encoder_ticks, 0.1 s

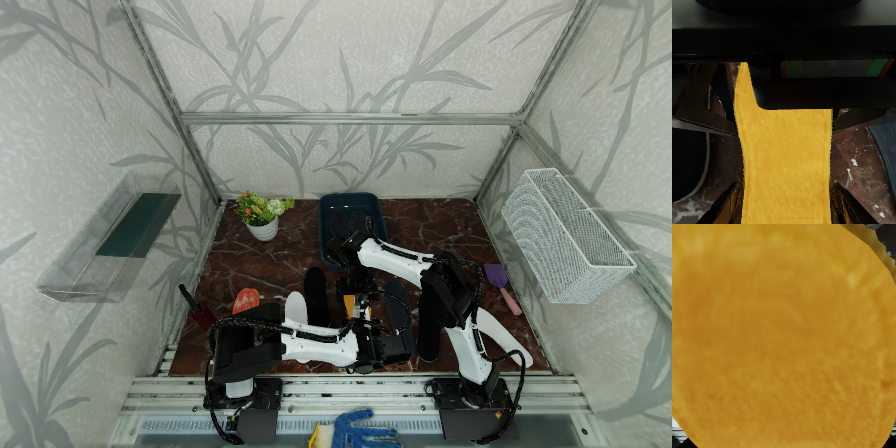R joints 48 125 101 -76 -11 46, 232 -6 65, -25 -1 -97, 1 -100 1, 77. L joints -80 102 60 -37 -48 -77, 172 -7 83, 73 0 -68, 1 -100 1, 57. Camera -119 57 878, 64 0 -77, 0 -100 0
2592,3469,3195,1184,1928,2574,77,1137,3211,2736,1623,1505,1173,57

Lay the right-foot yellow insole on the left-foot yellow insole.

2592,3468,3194,1184,1921,2570,62,1139,3218,2738,1620,1522,1165,46
